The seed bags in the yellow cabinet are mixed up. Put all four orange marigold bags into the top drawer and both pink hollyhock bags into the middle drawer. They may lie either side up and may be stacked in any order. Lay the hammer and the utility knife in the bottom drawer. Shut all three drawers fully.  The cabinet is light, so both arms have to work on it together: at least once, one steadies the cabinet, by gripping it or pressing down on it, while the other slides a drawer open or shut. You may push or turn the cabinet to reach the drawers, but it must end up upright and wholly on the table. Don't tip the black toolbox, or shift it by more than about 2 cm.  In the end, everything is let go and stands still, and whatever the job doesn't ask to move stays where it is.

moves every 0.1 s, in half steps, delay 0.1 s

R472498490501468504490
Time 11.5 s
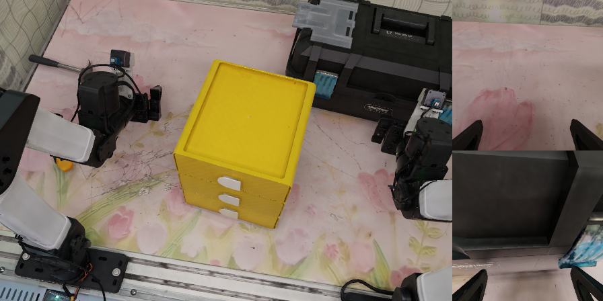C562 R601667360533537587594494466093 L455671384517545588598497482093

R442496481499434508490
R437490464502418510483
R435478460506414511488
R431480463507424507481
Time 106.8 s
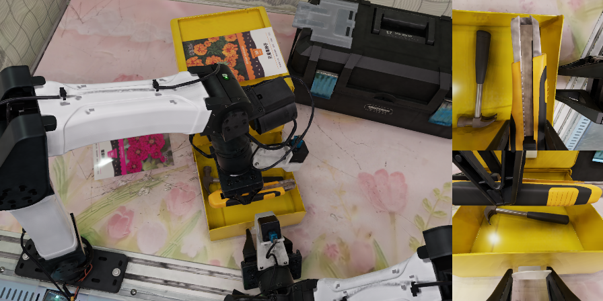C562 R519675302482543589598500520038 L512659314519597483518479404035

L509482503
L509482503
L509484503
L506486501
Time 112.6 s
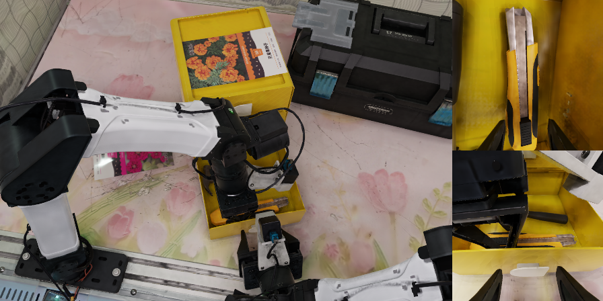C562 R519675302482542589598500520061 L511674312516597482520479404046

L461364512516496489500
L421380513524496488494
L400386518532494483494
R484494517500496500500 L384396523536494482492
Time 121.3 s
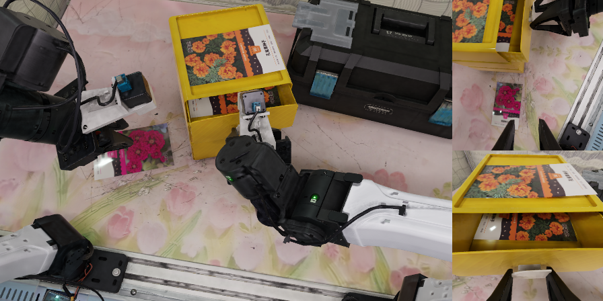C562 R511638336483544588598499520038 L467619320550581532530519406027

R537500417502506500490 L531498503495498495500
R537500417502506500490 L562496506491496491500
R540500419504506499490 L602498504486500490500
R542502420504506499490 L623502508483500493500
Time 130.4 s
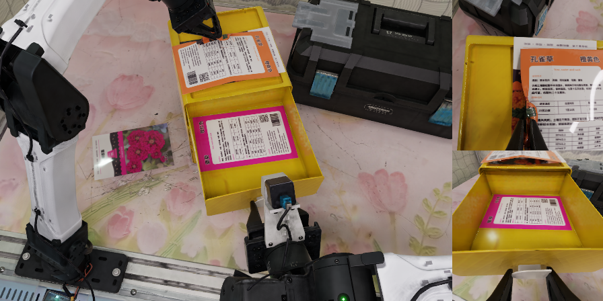C562 R518637302481543588598499521038 L499624376553585506521494403009

L514470550527498490517
L513472544523498490512
L510476535519498493500
L508482525513498494500
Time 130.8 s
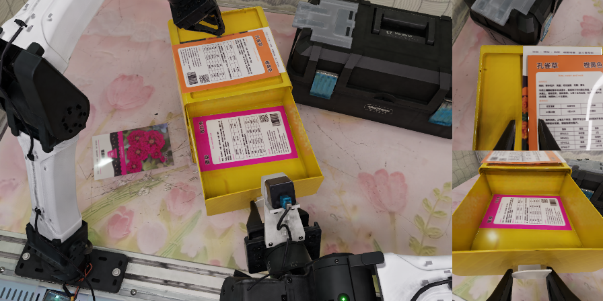C562 R518637302481543588598499521038 L500622379555583511521499402025

L505492515510498496500
L501496508
hold
L495502497
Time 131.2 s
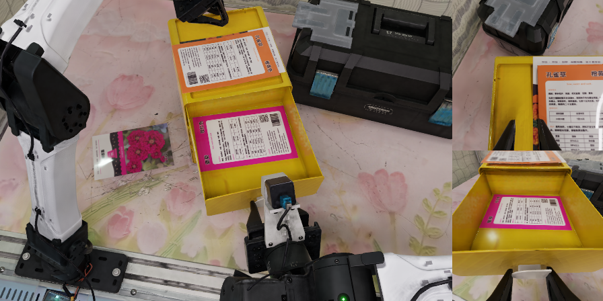C562 R518637302481543588598499521038 L502620382558580516521504402025

L495502495
L495500493
L497498494
L497494494
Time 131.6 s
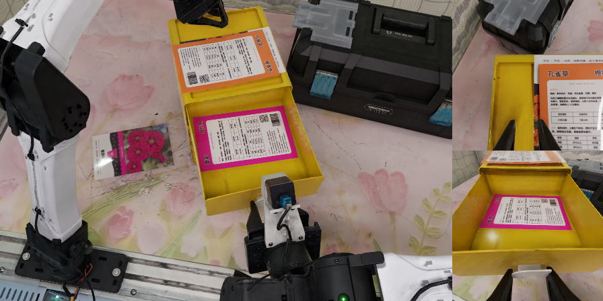C562 R518637302481543588598499521038 L502621382557581516522504402025

L497488496
L499488496
L499488496
L499490496
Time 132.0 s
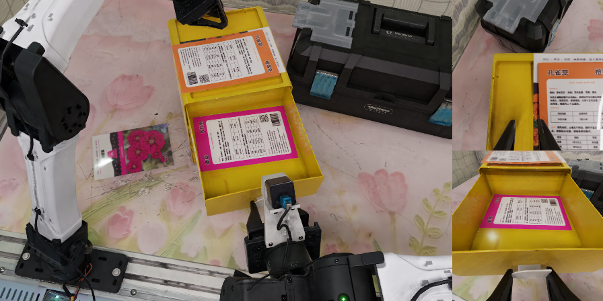C562 R518637302481543588598499521038 L502621382557581515522503402025

L500494498
hold
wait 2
L500468498505500503500
L498436500511500504500
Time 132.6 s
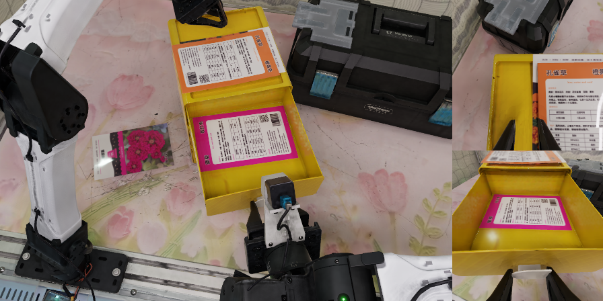C562 R518637302481543588598499521038 L501620382557581516522504403025

L504438463507498503500
L506480424490498504500
L510534385482496511500
L510528375495496507500
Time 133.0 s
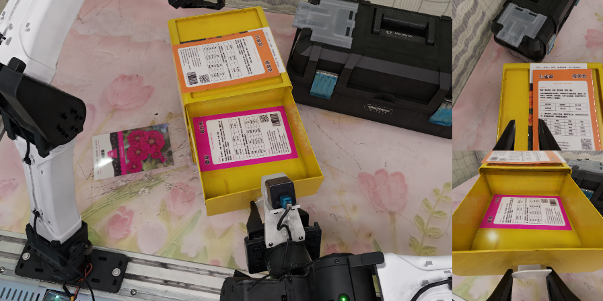C562 R518637302481543588598499521038 L500608376557579522523510403025

L507518369507494505500
L506508375512492502500
L511510383512490500500
L514524386509490503500
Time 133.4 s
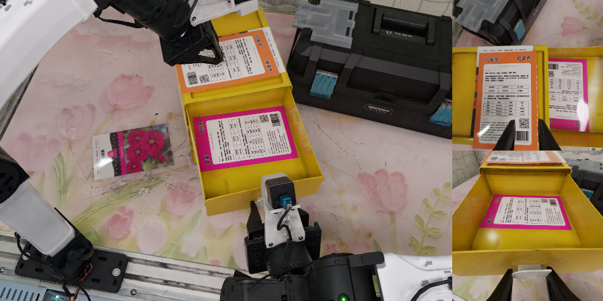C562 R518637302481543588598499521038 L500610349554582520522510403025

L516536384500492500500
L517542382494494499500
L512552401483496497500
L509562419477498498500
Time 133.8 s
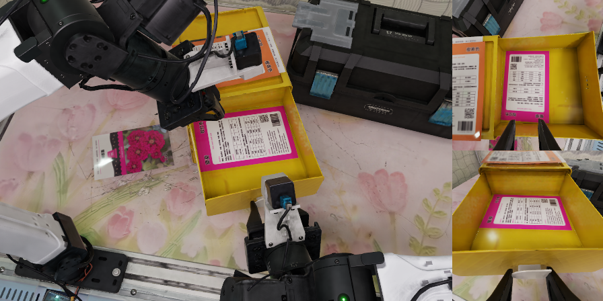C562 R518637302481543588598499521038 L501614326554582518519509402025

L508550462482496499500
L514532484488496498500
L521512495495500495500
L520510497
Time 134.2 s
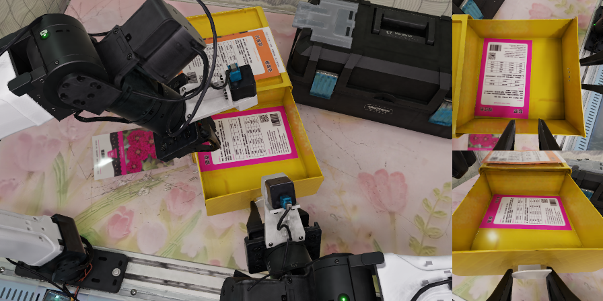C562 R518637302481543588598499521038 L499620319554583514522502402025

L517512495
L515514493
L512512496
L508508499
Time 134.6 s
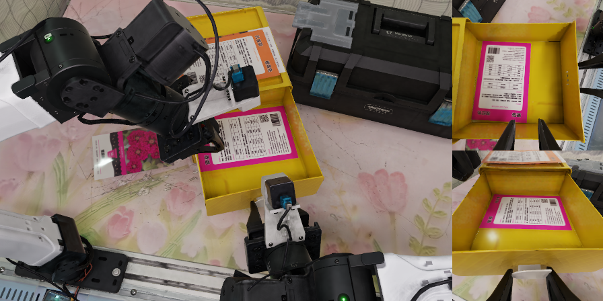C562 R518637302481543588598499521038 L501620319555582513521501402025

L506504501
L504504501
L502506500
L500506500
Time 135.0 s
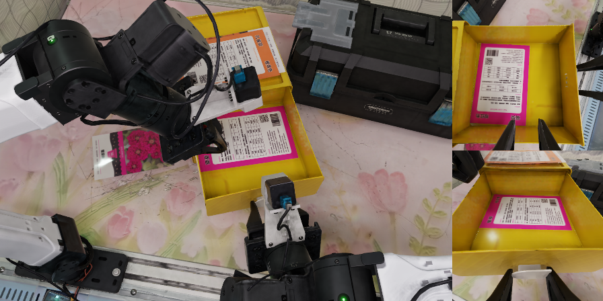C562 R518637302481543588598499521038 L501620319556582513521501402025

L500506500
hold
hold
hold
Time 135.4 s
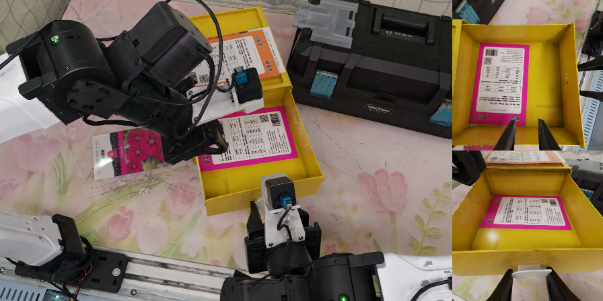C562 R518637302481543588598499521038 L502621319556582512521501402025

hold
L522520509502504498500
L547538517505508493500
L558562523503508495506
L561570525503510495506
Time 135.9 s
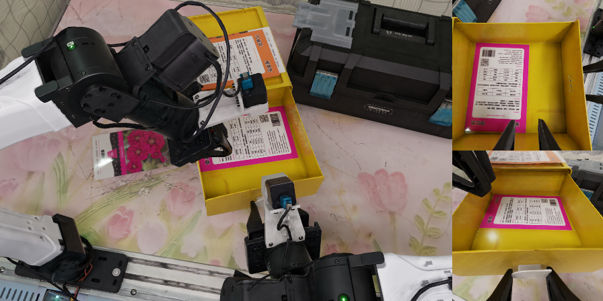C562 R518637302481543588598499521038 L504626320555583511520500402027

L548554519503508493500
L537538514505504493500
L528526512505502491500
L524524510505502493500
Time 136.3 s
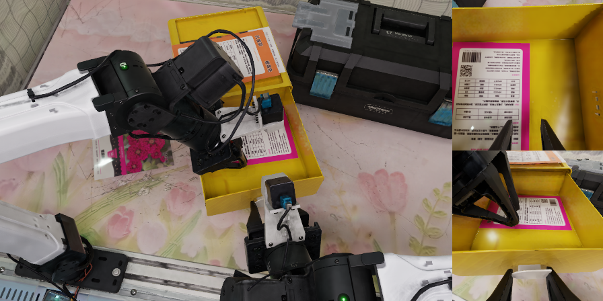C562 R518637302481543588598499521038 L510637322554584509517499401031

L517532505
L514536502502502500500
L511524502
L511508504
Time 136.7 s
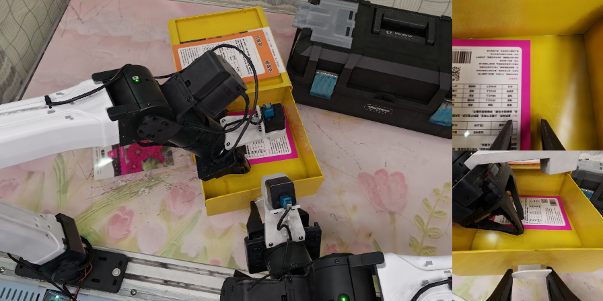C562 R518637302481543588598499521038 L512643322555583509517500401031

L505506505
L503506504
L500506502
L500506502
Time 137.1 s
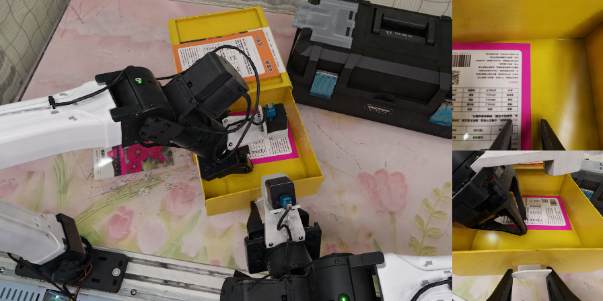C562 R518637302481543588598499521038 L513643322556583509516500401031

L500506502
L500504502
L498504500
L498504500
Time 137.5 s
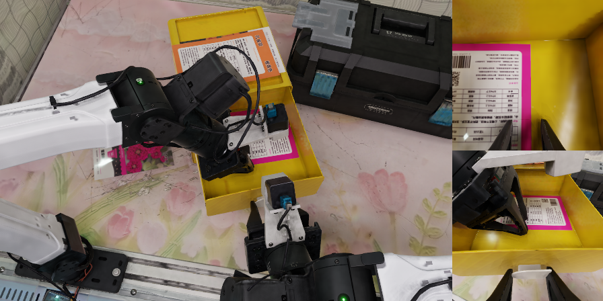C562 R518637302481543588598499521038 L513643322556582509516500401031

L498504500
L498504500
L498504500
L498504500
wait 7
L498502500500500500495
L498502500500500500495
L498502498498500500493
L497502496498500500493
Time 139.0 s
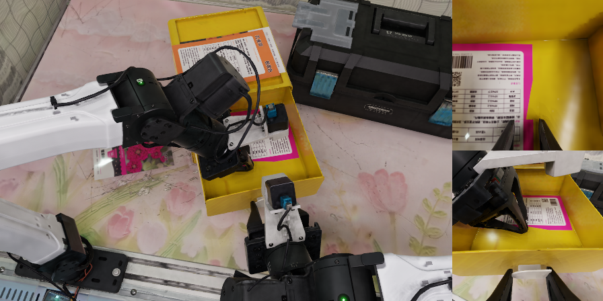C562 R518638302481543588598499521038 L513643323556582510516501401026

L499502496496500501493
L499502492496502501493
L498502490494502501493
L496502490494502501493
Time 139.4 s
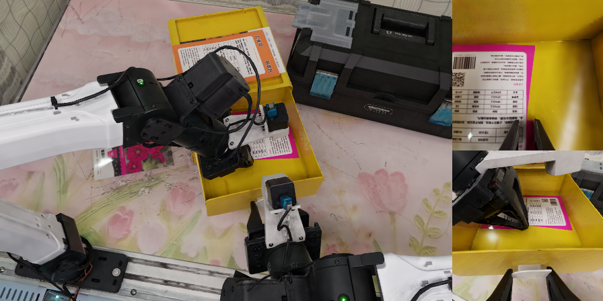C562 R518638302481543588598499521038 L513643323556582512517503401017

L497502492496502501494
L495502497498500502495
L496502499498500502495
L496500499498500502495
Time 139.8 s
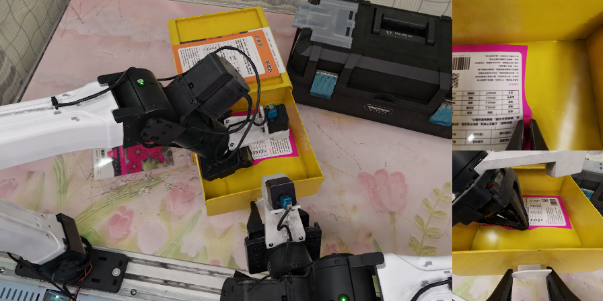C562 R518638302481543588598499521038 L513644322556582509516500401009

L496500499498500502495
L496500499500500502495
L496500501500500502506
hold
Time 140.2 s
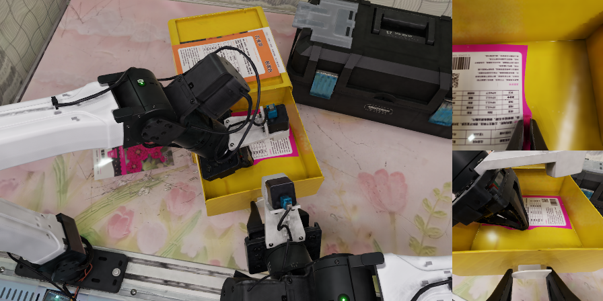C562 R518638302481543588598499521038 L513644322556582509516500401009

hold
hold
L492460499500496502500
L486422498498492502500
L488382502500490500500
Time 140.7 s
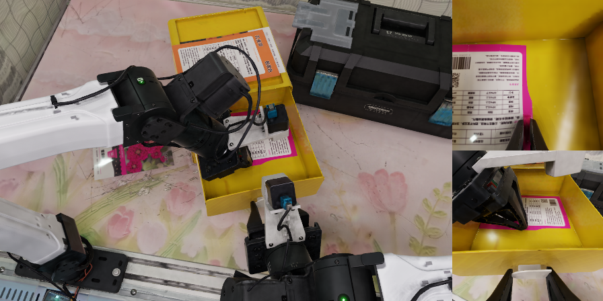C562 R518638302481543588598499521038 L513643322555583509516500401009

L492358503503488495500
L496374503505490495500
L502394502505492493500
L503424504505494493500
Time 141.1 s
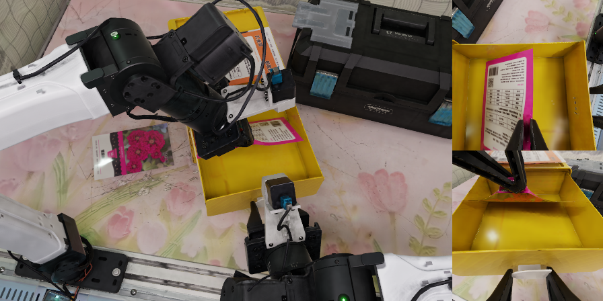C562 R518638302481543588598499521038 L512623322555583510519500402009

L505438505505494493500
L501444504505494493500
L498444502503496495500
L496420501503496495500
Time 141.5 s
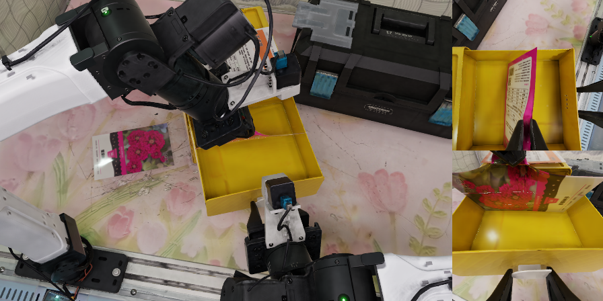C562 R518638302481543588598499521038 L512617322553584510519500402009

L492398499503496495500
L499382506513494492500
L506380513522494488500
L504390512527496481500
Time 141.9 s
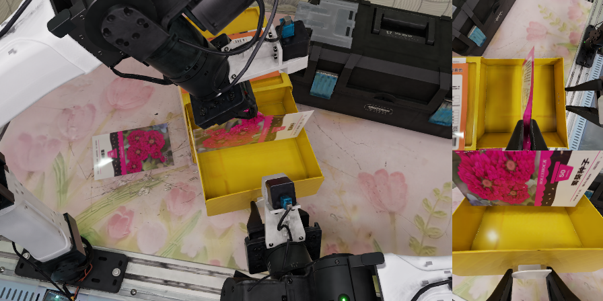C562 R518638302481543588598499521038 L512604322553584512520501402009

L498400511532498475500
L483408505533500468500
L474400504538502457500
L444404507540498459500
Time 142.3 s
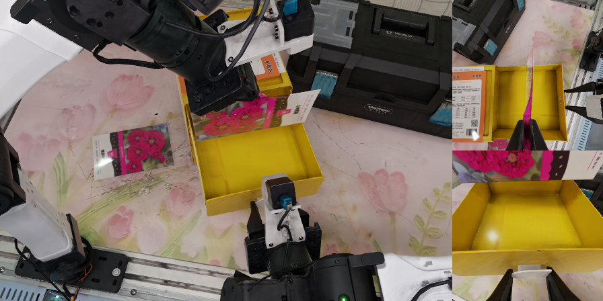C562 R519638302481543588598499521038 L511595322556580520519510402009

L427412512541492463500
L410428519538488474500
L400446522536486482500
L393458527536484486500
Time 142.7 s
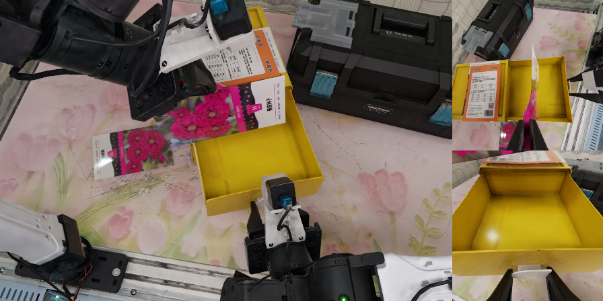C562 R519638302481543588598499521038 L497589320562572530521521405009

L384466525535484490500
L387470516535490490500
L392470511535498490500
L408478507534504495500
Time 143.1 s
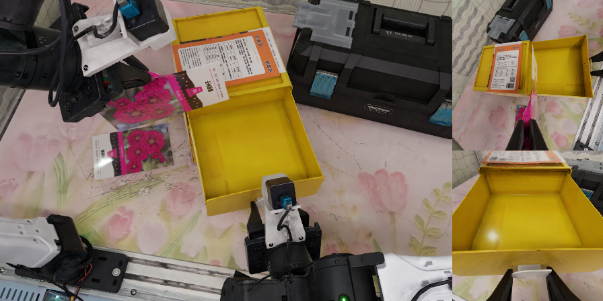C562 R519638302481543588598499521038 L476588323558569544529533410009

L422480507532512497500
L430480515535512500500
L434480529539510504500
L442502544535508506500
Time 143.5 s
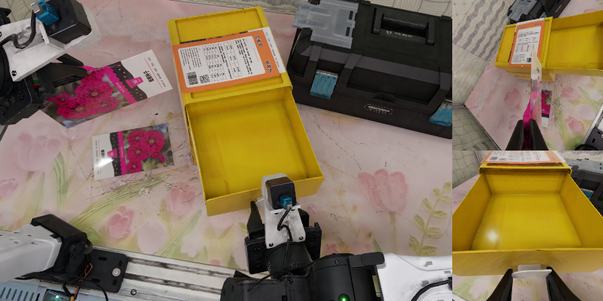C562 R519638302481543588598499521038 L457590327549567556538541417009

L450520553532508509500
L478550566513518504500
L497564582500524500500
L510574598498526498500
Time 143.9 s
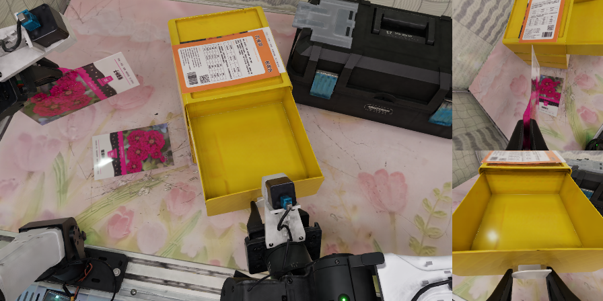C562 R519638302481543588598499521038 L447601334544570556540540418009

L506582611498522498500
L506582611500520498500
L506580611502518498500
L509580606502518498500
